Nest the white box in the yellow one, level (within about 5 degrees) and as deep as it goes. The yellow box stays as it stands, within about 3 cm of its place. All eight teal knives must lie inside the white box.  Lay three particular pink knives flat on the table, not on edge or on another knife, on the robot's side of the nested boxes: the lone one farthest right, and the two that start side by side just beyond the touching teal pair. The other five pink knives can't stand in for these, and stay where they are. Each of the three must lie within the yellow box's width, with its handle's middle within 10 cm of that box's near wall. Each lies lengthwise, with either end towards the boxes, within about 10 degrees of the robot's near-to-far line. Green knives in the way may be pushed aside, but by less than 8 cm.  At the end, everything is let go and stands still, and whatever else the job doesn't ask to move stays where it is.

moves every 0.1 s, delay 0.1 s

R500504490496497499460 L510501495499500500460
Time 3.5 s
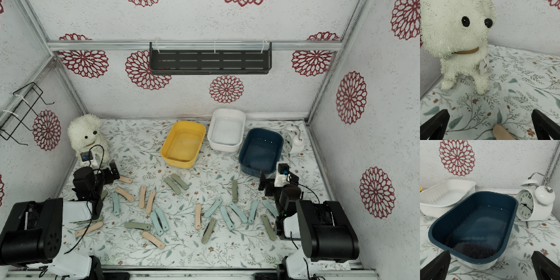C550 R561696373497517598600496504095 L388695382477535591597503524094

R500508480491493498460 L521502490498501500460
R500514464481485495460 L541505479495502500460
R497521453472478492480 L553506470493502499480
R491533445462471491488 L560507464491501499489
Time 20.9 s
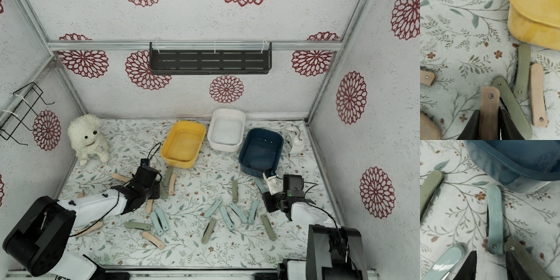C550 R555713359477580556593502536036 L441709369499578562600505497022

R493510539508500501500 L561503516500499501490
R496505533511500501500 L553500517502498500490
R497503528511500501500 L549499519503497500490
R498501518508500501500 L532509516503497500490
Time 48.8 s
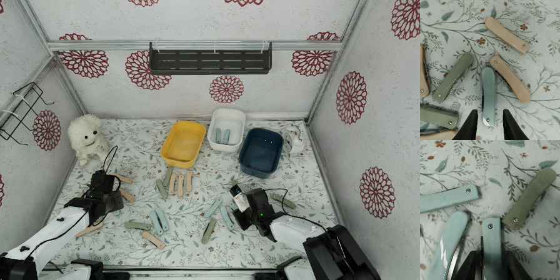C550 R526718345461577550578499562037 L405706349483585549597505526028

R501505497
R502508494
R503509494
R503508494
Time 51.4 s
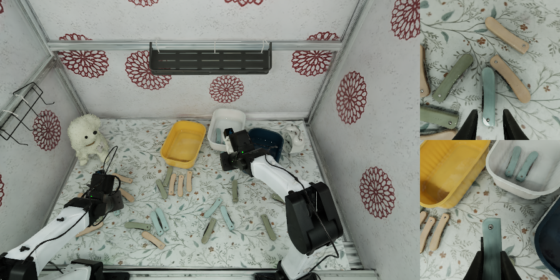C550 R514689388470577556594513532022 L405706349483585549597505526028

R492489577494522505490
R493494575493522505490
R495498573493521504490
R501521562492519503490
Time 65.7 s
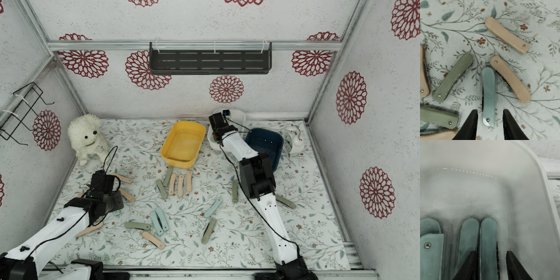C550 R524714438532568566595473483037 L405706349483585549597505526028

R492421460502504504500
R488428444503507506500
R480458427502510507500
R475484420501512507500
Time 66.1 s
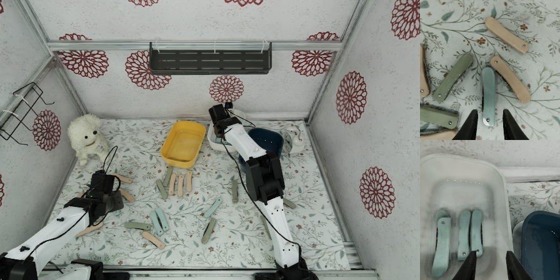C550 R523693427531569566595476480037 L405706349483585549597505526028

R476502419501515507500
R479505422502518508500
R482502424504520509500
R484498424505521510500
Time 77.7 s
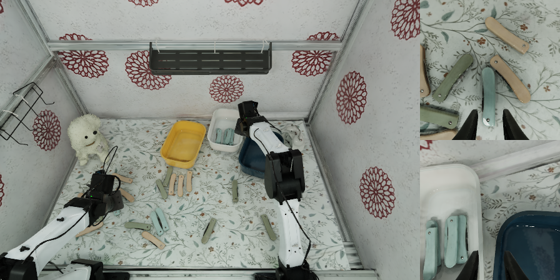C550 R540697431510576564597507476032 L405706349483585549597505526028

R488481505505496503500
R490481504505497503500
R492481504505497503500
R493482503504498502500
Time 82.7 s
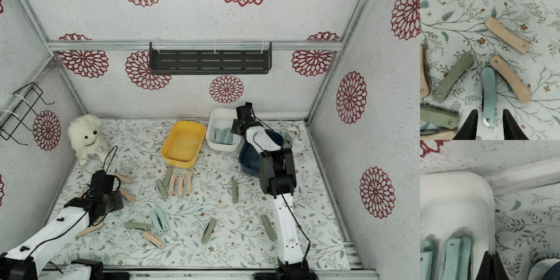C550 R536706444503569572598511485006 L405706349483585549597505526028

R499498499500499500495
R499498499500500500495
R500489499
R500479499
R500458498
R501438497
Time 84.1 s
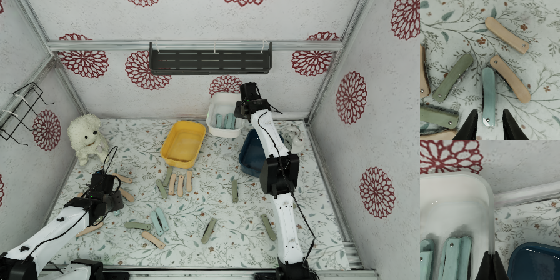C550 R537678441503570571599509486006 L405706349483585549597505526028

R500496507504501502495
R500493509505501502495
R500493509505501502495
R500494508504501502495
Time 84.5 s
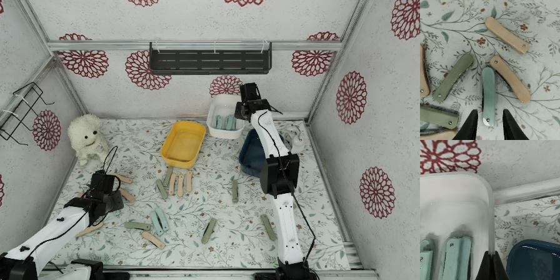C550 R537679440504571570599509486006 L405706349483585549597505526028

R499495507504501502495
R498495505503501502495
R498496502
R498498500
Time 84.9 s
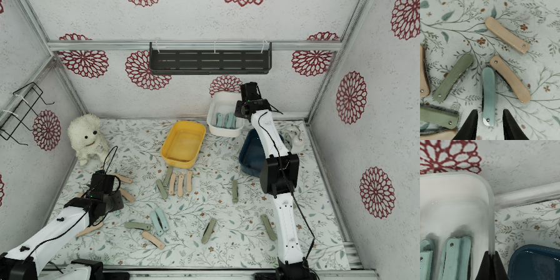C550 R538678442504569572598510485006 L405706349483585549597505526028

hold
hold
hold
hold
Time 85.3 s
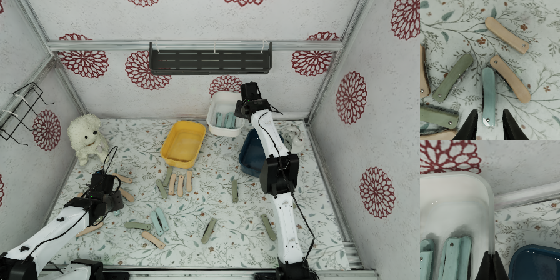C550 R538678442503569572598511485006 L405706349483585549597505526028

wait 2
R492499496
R484499492
R470499484
R456497476500501499495
R446486470502502499495
R443473470505504500495
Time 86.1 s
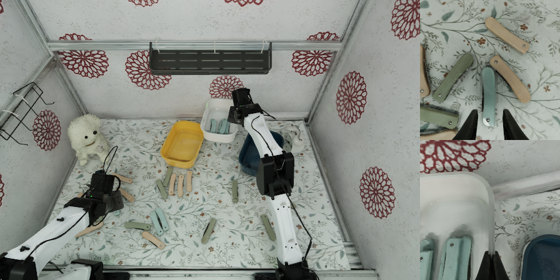C550 R528686438503573569598510485006 L405706349483585549597505526028

R446468471507506501495
R452471471506507500495
R458479470504508499495
R460485469503509498495
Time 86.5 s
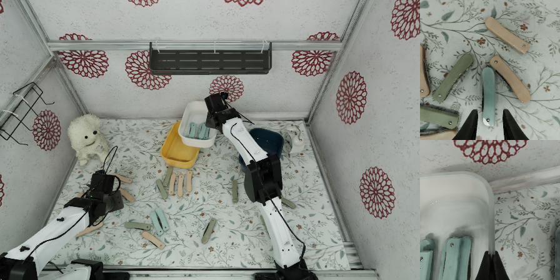C550 R505683430502570571598512486006 L405706349483585549597505526028

R466488473502508498495
R470496477502508498495
R482509483499508497495
R492520486497507495495
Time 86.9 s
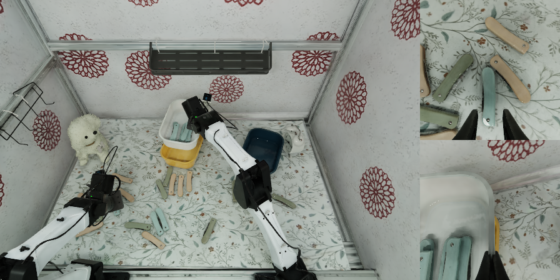C550 R488676422500567575598516485006 L405706349483585549597505526028

R504520492496507494495
R511513495497506494495
R512507498499505494495
R511504498499504495495
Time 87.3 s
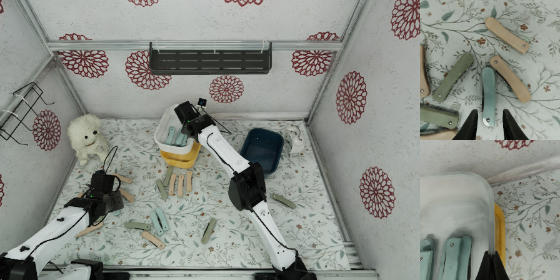C550 R485680419503569573597515482006 L405706349483585549597505526028

R510503498500503495495
R509503498499503495495
R508503498499503495495
R506503498499502497495
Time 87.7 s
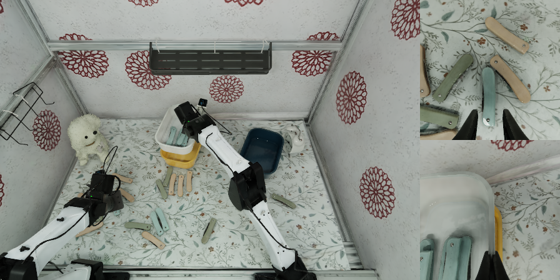C550 R486680419506568573597513480006 L405706349483585549597505526028

R504503499
R502503499
R500502499
hold
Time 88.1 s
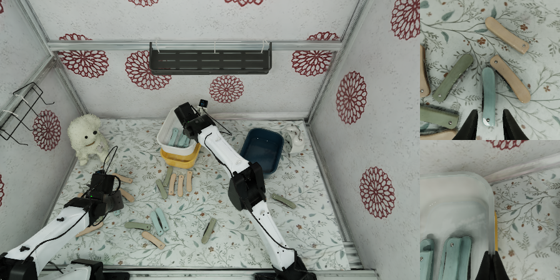C550 R488682419509569572597510478006 L405706349483585549597505526028

R499497500
R499498500
R500498500
R499498500
R499495501
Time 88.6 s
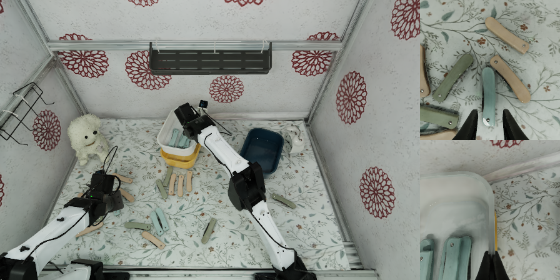C550 R488683419509570571597509478006 L405706349483585549597505526028

R499492501
R499492501
R498499501 L498510503500499500510
R499505500 L496521507500499500510
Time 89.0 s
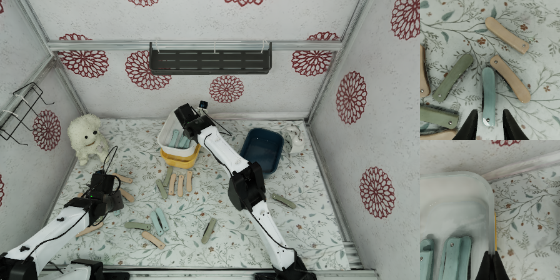C550 R488683419509570571597509478006 L405706350483585549597505526029

R499516499 L494532510500499500506
R500522499501499500495 L494537511
R498521501503499502495 L497528513503500499500
R497519503504499502495 L500519515505501499500
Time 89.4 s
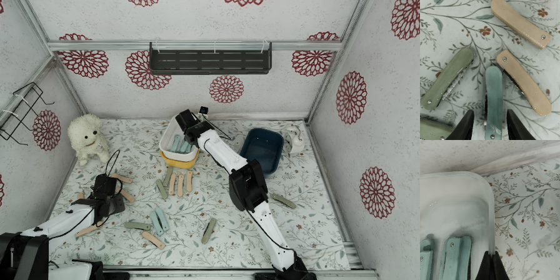C550 R489692418510571570597508478006 L403716350481587544596507528037

R498519502503499502495 L501507513506501499500
R497517503503499502495 L501502509505501499500
R498514502503499502495 L501502503503501499500
R499515500 L501503500
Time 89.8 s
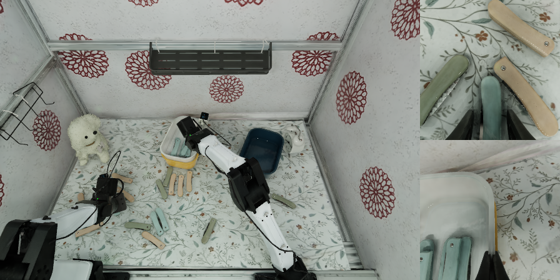C550 R488698419509569572597510478006 L403719354481585548596506528037

R500513499 L501504499
R500512499 L501504499
R500512498498498498495 L501503498
R500512498498498498495 L501502499
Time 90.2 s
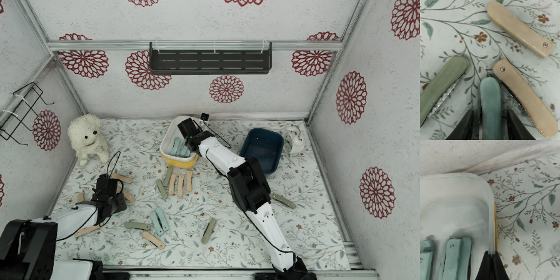C550 R488699419508567573597512478006 L403719354481585549596505528037

R500507498498498498495
R500501498498499498495
R501501498498499498495
R501501498498499498495
R501501498498499498495
R501501498498499498495
R501501498498499498495
R501501498498499498495
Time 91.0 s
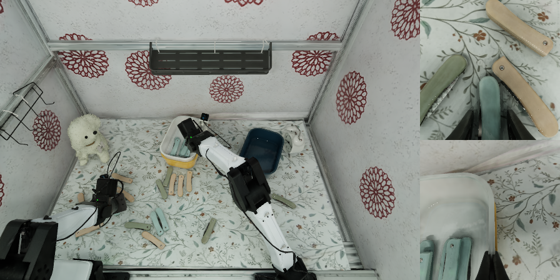C550 R488699419508567573597512478006 L403719354482585549596505527037

R500502499
R500502499
R500503500
R499504500
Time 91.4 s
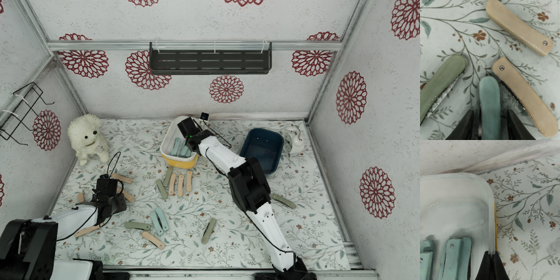C550 R488698419509568573597510479006 L403719354482585549596505527037

R499503500
R499504500
R500504500
R500503501499500500527 L500501499499500500463
R500503500499500500527 L500501499499500500463
R499504500499500500520 L500501499499500500479
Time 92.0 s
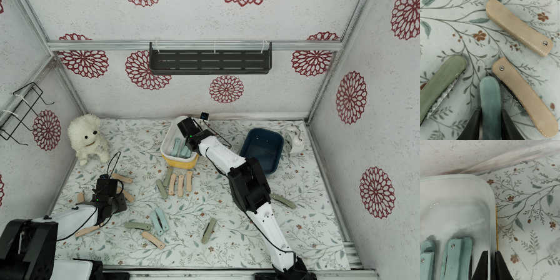C550 R488697419508568573597511479021 L403719354482585550596505527022

R501512497 L500501499499500500479
R503514496497500498500 L500500499499500500479
R503514496497500498500
R502500496499500500500 L501489500
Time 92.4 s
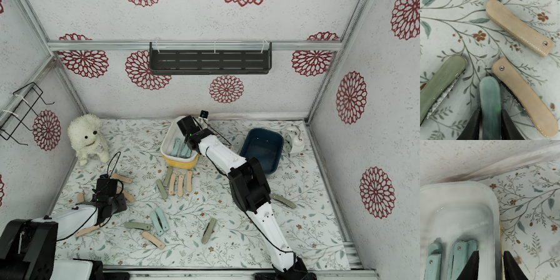C550 R488696420507567574597513479031 L403719354482585550596505527022

R502486497501500502500 L502477501
R501467497504499504500 L510455507499504499490
R501450497507499505500 L517434515501508497490
R510447482506498504500 L532431527501512495490
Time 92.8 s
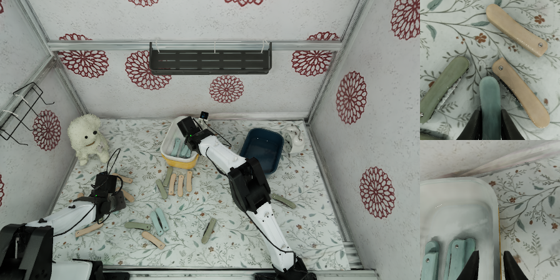C550 R488697419507567573597512479031 L404713355482587547596505526022

R519447468505498503500 L546441530499515495490
R540460453501495501500 L558463532495518495490
R552471451500492500500 L563478534493519494490
R562482450497489499500 L564483538494519493490
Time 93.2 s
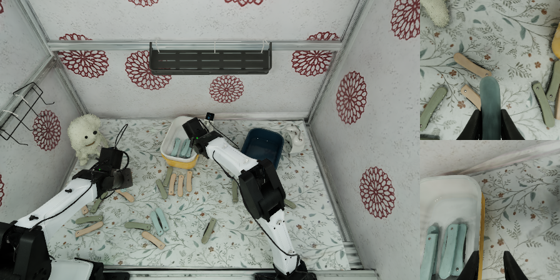C550 R496690407506569572598511482031 L417694368494586550599500511022

R566486454497488498500 L565479541496520493490
R563487455496487497500 L566474544498520492490
R559489452496485497500 L567473545499521492490
R558491450495483496500 L568474544498521492490
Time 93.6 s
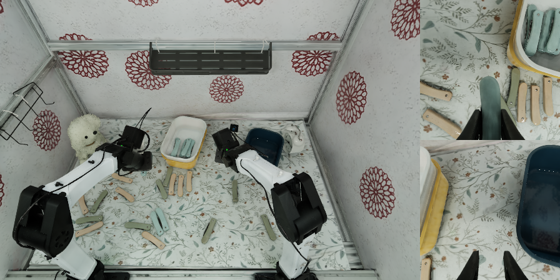C550 R520690390504576565599506488031 L436689383509589544600494493022

R559495448494483496500 L568476541497522492490
R557497449495484495500 L568477539497521493490
R553501449494485495500 L568478537497521493490
R539502457496487496500 L561499531496519494490
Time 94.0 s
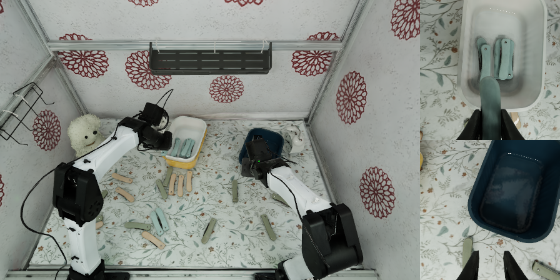C550 R542689375500580561600502497031 L456682402523588541596487474022

R527501467497489498500 L555520524495517495490
R510500480498490499500 L534545507494513497490
R501499488499492500500 L520556498495509498490
R497498493500494500500 L511549494498506498490
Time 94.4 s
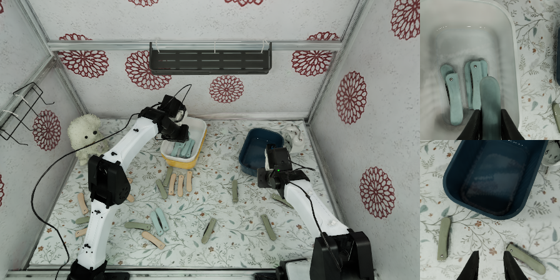C550 R552690366499582558600499504031 L470691411532589532591482462022

R498497494501496500500 L511534502504504497490
R499497494 L513513511509503495490
R500496494 L512508510508502496490
R500496496 L509507503504502497490
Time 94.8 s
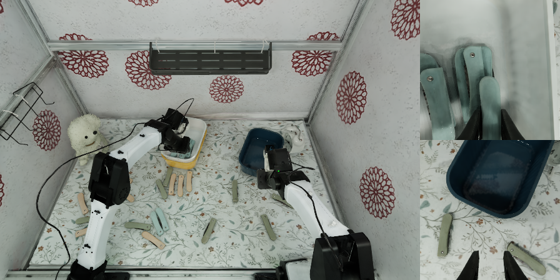C550 R551691365497582557600499507031 L471704410533590530589480460022

R500497498 L506506498
L504505496
L503505494
L502505494
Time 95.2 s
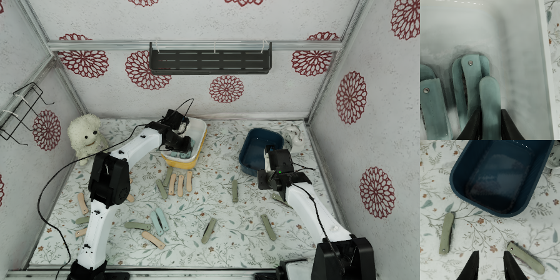C550 R551689364496581558600499508031 L472705412535588533589480459022

L502504494
L502504493
L501504493
L501504493
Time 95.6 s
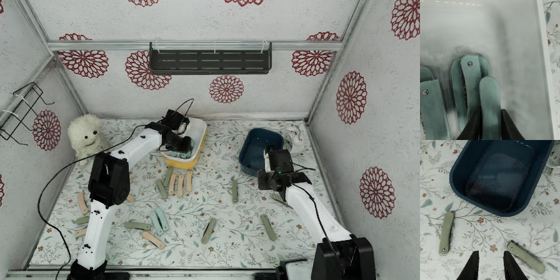C550 R551690364496581558600499508031 L472705412536587533589480458022

L501504493
L501503494
L501503495
L500501497
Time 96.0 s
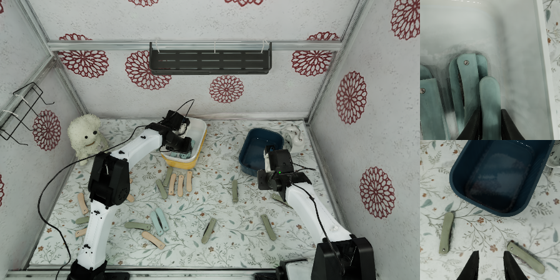C550 R551690364496581558600499508031 L473705411536587533588480458022

L500501497
L500501497
L500501498
L500501498
L500501498
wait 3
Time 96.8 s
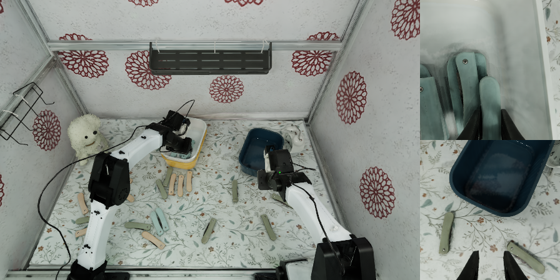C550 R551690364496581558600499508031 L473705411536588532588480458022

hold
hold
L499501500500500500535
L499501500500500500535
L499501500500499501528
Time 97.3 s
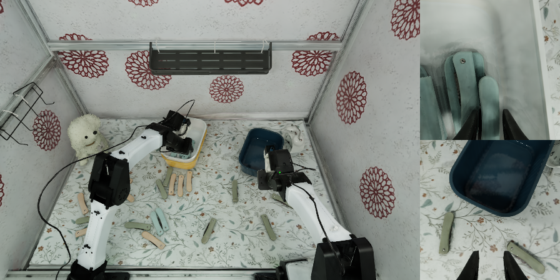C550 R551690364496581558600499508031 L474705410537587532587478456041

L493505504500498502500
L493505505
L493505504
L493492502
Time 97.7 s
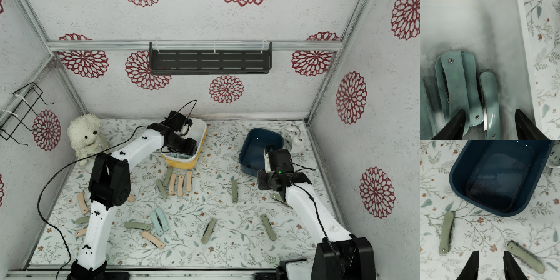C550 R551690364496581558600499508031 L475704409538587531587479456055

L493480499
L491456493501496502500
L493432490503495501500
L491426472506489501500
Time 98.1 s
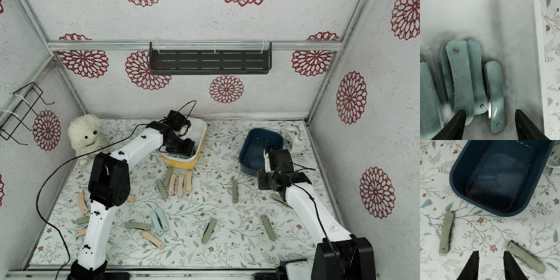C550 R551690364496581558600499508031 L472704406532591525589480459055

L492421458512484500500
L490436443516478500500
L495455439518475501500
L495479441517471502500
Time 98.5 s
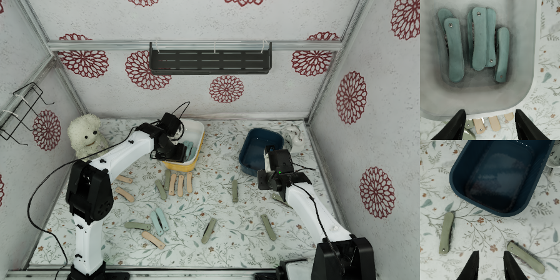C550 R551690364496581558600499508031 L464693386518594527596490473055

L494490450518467502500
L492492455521464501500
L491489456523463500500
L492491456523464498500
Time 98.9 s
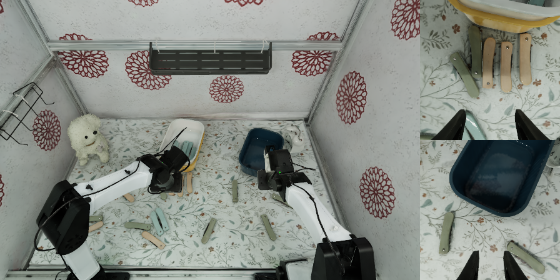C550 R551690364496581558600499508031 L458699359495595532600506498055

L491496454522464498500
L490502455520468497500
L490505455518471496500
L494501468516478493500
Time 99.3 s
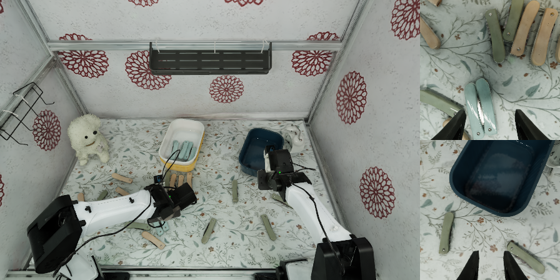C550 R551690364496581558600499508031 L453705338475589539596515525055

L500497479514484491500
L506490494512489489500
L510487503510493489500
L513486507509496489500
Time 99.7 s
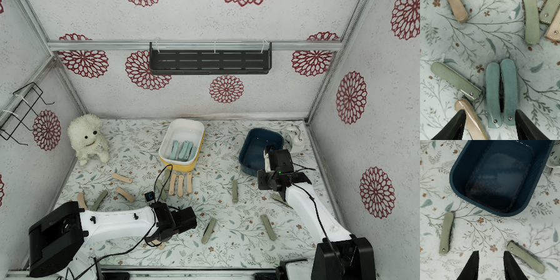C550 R551690364496581558600499508031 L449709329468586540590516540055

L514487507508499490500
L514487507507500491500
L514487507507500491500
L514489506506500492500
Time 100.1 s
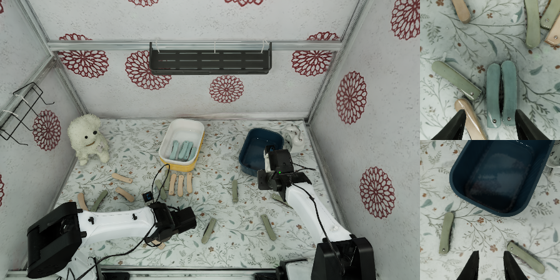C550 R551690364496581558600499508031 L449708329469585541590512542055

L512493505505501494500
L509496504503501496500
L506498503502500497500
L503498502
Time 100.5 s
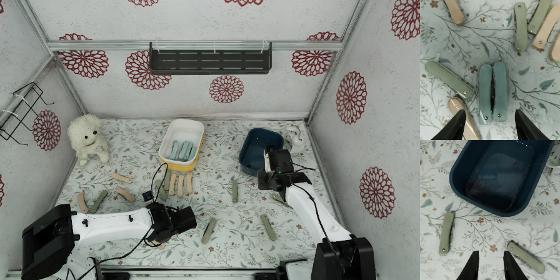C550 R551690364496581558600499508031 L451706330473585545590506542055

L502498501
hold
hold
hold
